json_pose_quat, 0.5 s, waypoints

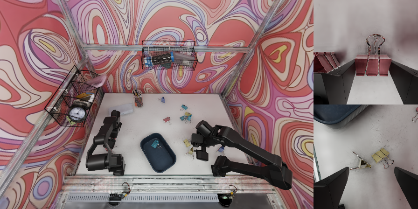R 112 -157 138, 21 30 -93, 97 -17 17, 71. L 187 381 44, 3 32 -95, 99 -12 -1, 46. Camera -206 81 883, 64 0 -76, 1 -100 1
{"right": {"position": [0.112, -0.157, 0.138], "rotation": [0.044, -0.743, -0.643, -0.182], "gripper": 0.071}, "left": {"position": [0.187, 0.381, 0.044], "rotation": [0.112, -0.739, -0.653, -0.117], "gripper": 0.046}}

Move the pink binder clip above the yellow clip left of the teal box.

{"left": {"position": [0.188, 0.381, 0.033], "rotation": [0.114, -0.738, -0.654, -0.121], "gripper": 0.069}}
